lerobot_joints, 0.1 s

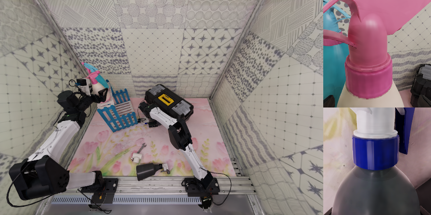R joints 41 140 125 -64 16 -57, 426 -2 48, 31 -9 -95, 95 12 30, 77. L joints 11 81 66 13 27 2, 461 321 370, 96 -27 -2, -27 -96 -1, 93. Camera -47 -60 802, 64 -1 -77, 0 -100 0
{"right_j1.pos": 40.8, "right_j2.pos": 139.9, "right_j3.pos": 125.4, "right_j4.pos": -64.3, "right_j5.pos": 16.3, "right_j6.pos": -57.3, "right_grip.pos": 82, "left_j1.pos": 11.2, "left_j2.pos": 80.6, "left_j3.pos": 66.1, "left_j4.pos": 13.4, "left_j5.pos": 26.6, "left_j6.pos": 2.0, "left_grip.pos": 99}

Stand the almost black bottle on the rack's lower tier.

{"right_j1.pos": 41.1, "right_j2.pos": 130.5, "right_j3.pos": 111.8, "right_j4.pos": -61.4, "right_j5.pos": 14.9, "right_j6.pos": -53.8, "right_grip.pos": 38, "left_j1.pos": 11.3, "left_j2.pos": 80.4, "left_j3.pos": 65.6, "left_j4.pos": 13.1, "left_j5.pos": 26.7, "left_j6.pos": 2.0, "left_grip.pos": 100}
